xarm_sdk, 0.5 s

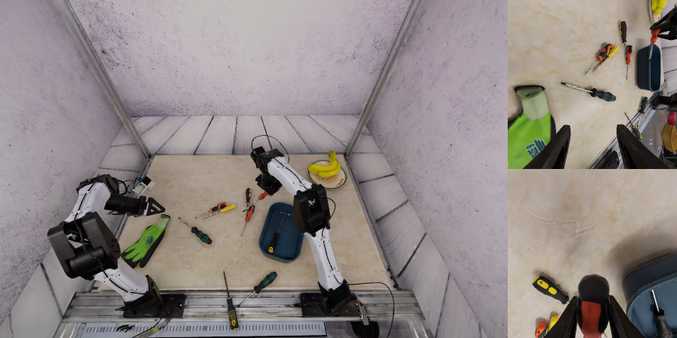R 432 -113 91, 12 -7 -99, -72 -70 -4, 31. L 299 334 158, 22 -64 -74, -25 -77 59, 51. Camera -131 -44 889, 66 0 -75, 0 -100 -1
right.set_servo_cartesian([432.4, -112.5, 91.1, -177.8, -7.9, -46.2])
right.set_gripper_position(300)
left.set_servo_cartesian([298.5, 333.7, 157.6, 141.5, -19.4, -3.5])
left.set_gripper_position(497)

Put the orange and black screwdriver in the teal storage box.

right.set_servo_cartesian([364.7, -138.8, 119.8, -174.0, -1.9, -30.9])
right.set_gripper_position(0)
left.set_servo_cartesian([298.4, 333.7, 157.6, 141.4, -19.4, -3.6])
